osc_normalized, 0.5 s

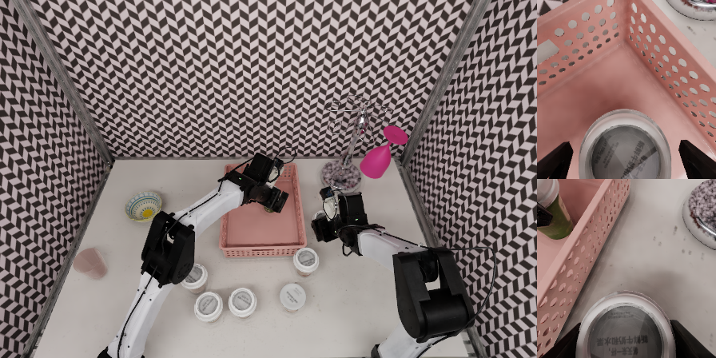R 413 -211 64, 63 26 -73, 39 -92 1, 73. L 511 -46 73, 49 -33 -81, -56 -83 0, 92. Camera -104 -26 884, 64 -1 -76, -1 -100 1

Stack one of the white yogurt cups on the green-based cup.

[0.001, -0.002, 0.156, 0.001, 0.004, 0.003, -0.47, -0.200, 0.111, 0.241, 0.003, 0.014, -0.015, -1.00]
